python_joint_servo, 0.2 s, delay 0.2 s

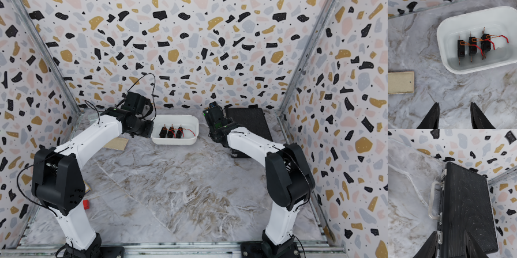R joints 27 104 77 -21 38 -2, 465 -187 172, 74 -32 -59, 1 -87 49, 31. L joints -21 104 89 -42 -4 -4, 439 154 179, 53 -13 -84, -25 -97 -1, 40. Camera -145 -12 855, 66 -4 -75, -3 -100 3
right.servo_j([0.467, 1.821, 1.340, -0.361, 0.667, -0.035])
right.gripper.move(0.031)
left.servo_j([-0.367, 1.809, 1.548, -0.741, -0.073, -0.072])
left.gripper.move(0.040)

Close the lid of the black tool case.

right.servo_j([0.473, 1.807, 1.342, -0.370, 0.672, -0.011])
right.gripper.move(0.032)
